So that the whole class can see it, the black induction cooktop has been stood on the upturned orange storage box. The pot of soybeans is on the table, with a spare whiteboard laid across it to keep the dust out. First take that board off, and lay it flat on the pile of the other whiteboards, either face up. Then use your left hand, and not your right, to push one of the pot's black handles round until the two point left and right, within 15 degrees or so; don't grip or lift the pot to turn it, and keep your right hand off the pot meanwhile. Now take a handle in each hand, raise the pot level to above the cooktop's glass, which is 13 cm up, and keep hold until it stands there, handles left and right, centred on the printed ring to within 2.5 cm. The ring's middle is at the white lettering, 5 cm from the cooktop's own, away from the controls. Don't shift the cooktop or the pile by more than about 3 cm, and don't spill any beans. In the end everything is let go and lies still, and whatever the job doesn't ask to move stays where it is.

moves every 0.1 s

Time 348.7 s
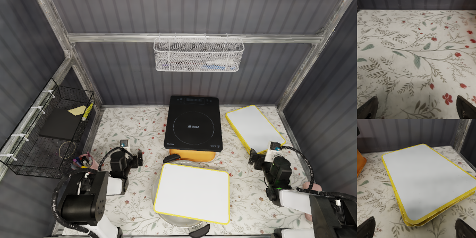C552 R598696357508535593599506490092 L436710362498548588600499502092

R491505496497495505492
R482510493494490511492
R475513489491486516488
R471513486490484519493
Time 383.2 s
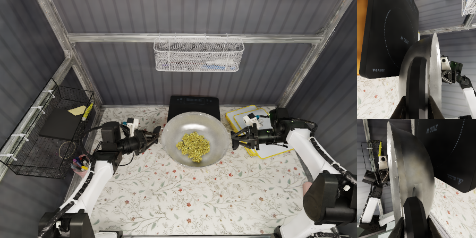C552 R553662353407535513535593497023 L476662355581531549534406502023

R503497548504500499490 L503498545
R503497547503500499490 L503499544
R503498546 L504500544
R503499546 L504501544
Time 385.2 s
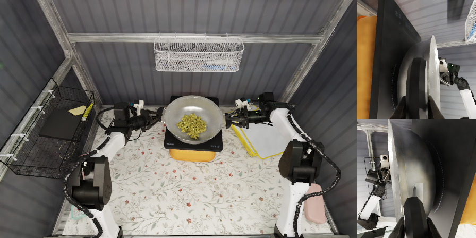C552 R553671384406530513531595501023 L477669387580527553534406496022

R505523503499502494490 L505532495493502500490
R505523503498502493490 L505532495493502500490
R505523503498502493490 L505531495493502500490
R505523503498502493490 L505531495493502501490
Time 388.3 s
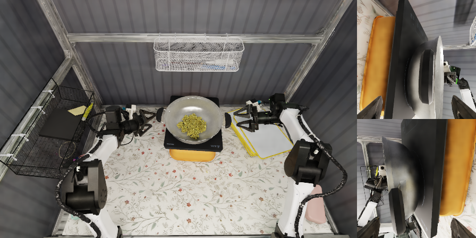C552 R565673386409536521536593495081 L468671383577532555535407504081

R515465493502503501500 L489475482
R509473493 L492479487
R505484492 L499487491502502499500
R501486493 L501493493
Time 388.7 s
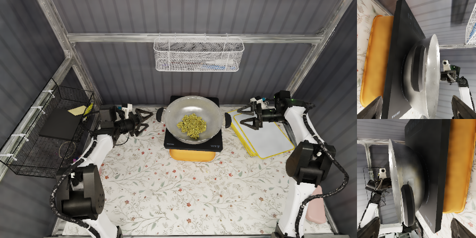C552 R568668385410537522536593495081 L465667380578532554535407505081

R501485494 L500493494
R501485494 L500493494
R501486495 L500493495
R501488496 L499495496
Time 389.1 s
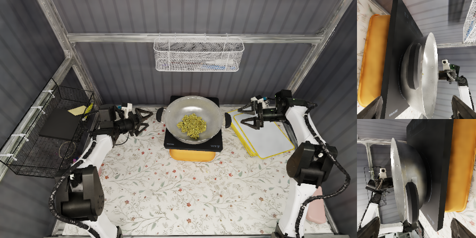C552 R569665384410536523537593496081 L465664379579531554535406503081

R500494498 L499500498
L499503499
R499504500 L500504499
R500503500 L500503500
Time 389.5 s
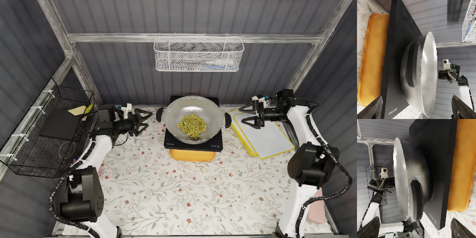C552 R569664384410536523536593497081 L465665378579531553534406503081

R500502501
R500502501
R500502501
R500503501
R500503501
R500503501
R500503501
R500503501
R500503501
R500503501
R500502501
R500502501
R500502501
R500502501
R500502501
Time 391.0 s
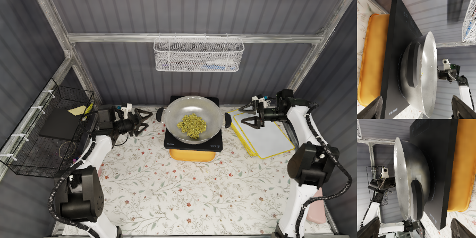C552 R568664384409535523535593496081 L465665378579531554534406503081

hold
hold
hold
hold
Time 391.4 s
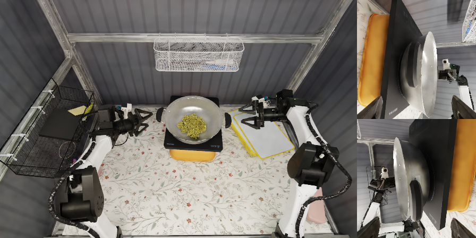C552 R569664384409535523535594496081 L465665378579530554534406503081

hold
hold
hold
hold
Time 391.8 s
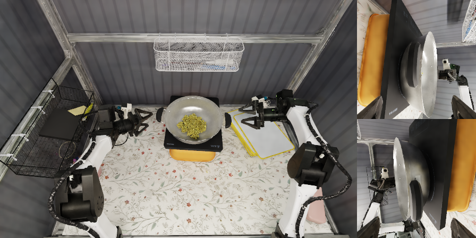C552 R569664384409535523535594496081 L465665378579530554534406503081

done
